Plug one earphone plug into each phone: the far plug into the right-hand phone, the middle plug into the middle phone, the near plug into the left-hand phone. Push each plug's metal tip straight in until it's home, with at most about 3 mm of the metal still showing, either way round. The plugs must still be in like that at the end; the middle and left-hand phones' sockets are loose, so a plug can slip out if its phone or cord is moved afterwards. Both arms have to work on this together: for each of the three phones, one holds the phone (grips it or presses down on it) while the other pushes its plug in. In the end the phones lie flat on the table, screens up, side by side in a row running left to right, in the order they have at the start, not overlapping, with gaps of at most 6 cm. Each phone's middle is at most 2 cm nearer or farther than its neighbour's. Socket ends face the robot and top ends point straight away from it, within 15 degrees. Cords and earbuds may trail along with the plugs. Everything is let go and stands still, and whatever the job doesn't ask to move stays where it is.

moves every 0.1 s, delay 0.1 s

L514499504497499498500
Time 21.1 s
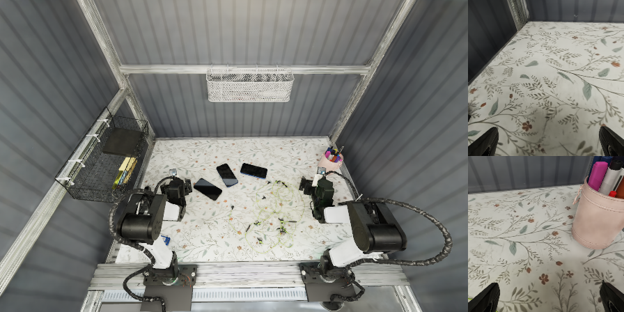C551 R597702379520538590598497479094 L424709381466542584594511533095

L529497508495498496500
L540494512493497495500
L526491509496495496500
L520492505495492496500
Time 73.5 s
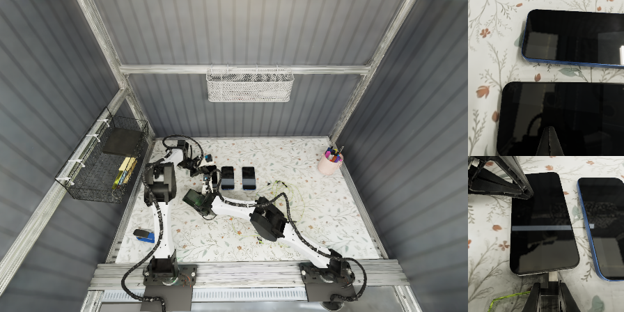C551 R469720375505560580600494499018 L463720402565575511513504401000

R496494500 L499505494496500502500
R497494494499496503490 L499505494497500502500
R497495487497492504490 L499505494497500502500
R497496482495489505490 L499505493496500502500
R488499477493486506490 L498505493496500502500
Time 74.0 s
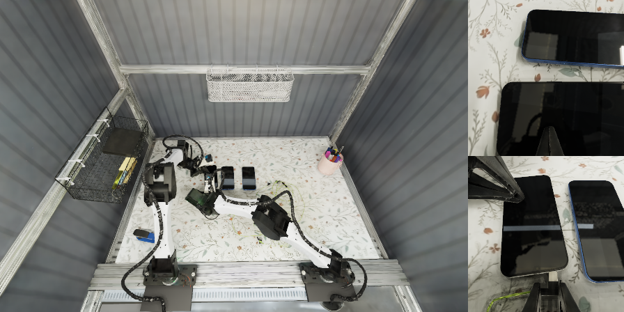C551 R473718375505560580600494498018 L463720402565575511513504401000

R479505472492485507490 L498505493496500502500
R473511472492485505490 L498505493496500502500
R473514474492487504490 L498505494496500502500
R474514475492488503490 L499505494496500502500
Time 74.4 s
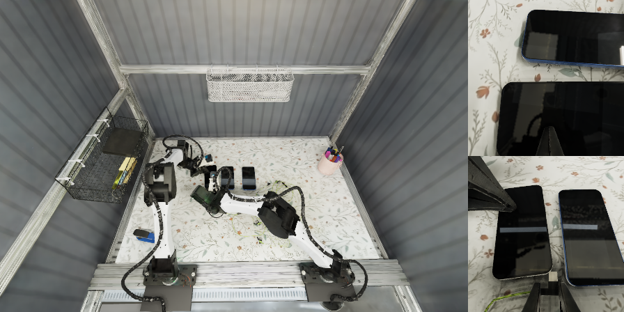C551 R476715376501560580600498500018 L463720402565575511513504401000

R475514474492488502490 L498505493496500502500
R476515477492489501490 L498505494496500502500
R476516480493489501490 L498505493496500502500
R479515483493490501490 L499505494496500502500
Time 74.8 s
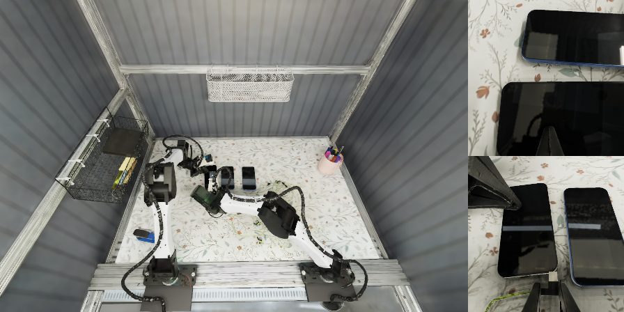C551 R475716375498561579600499503018 L463720402565575511513504401000

R479515486494491501490 L498505494496500502500
R480516488494492501490 L498505494496500502500
R480516489494492502490 L499505493496500502500
R480517490494492502490 L498505493496500502500
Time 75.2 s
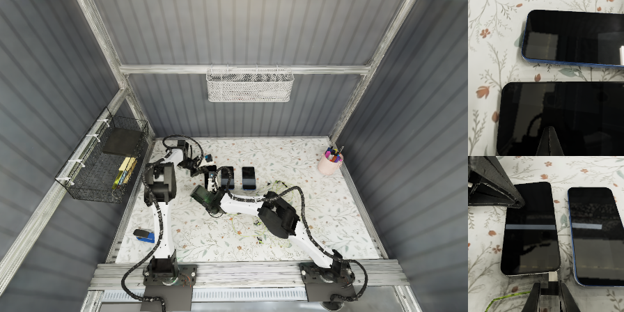C551 R474716375497561579600499504018 L463720402565575511513504401000

R480518488494492501490 L498505493496500502500
R482519489494493501490 L498505494496500502500
R482519489494493501490 L498505494496500502500
R483521488494493500490 L498505494496500502500
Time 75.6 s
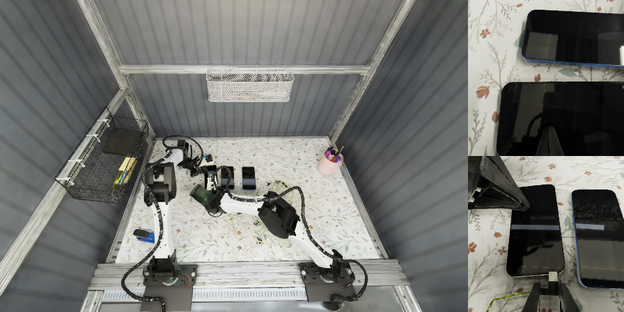C551 R473715376495561579600500505018 L463720402565575511513504401000

R484521488494493500490 L499505493496500502500
R484521487494493500490 L498505494497500502500
R486521488495494500490 L498505494496500502500
R491519491496496499490 L498505493496500502500
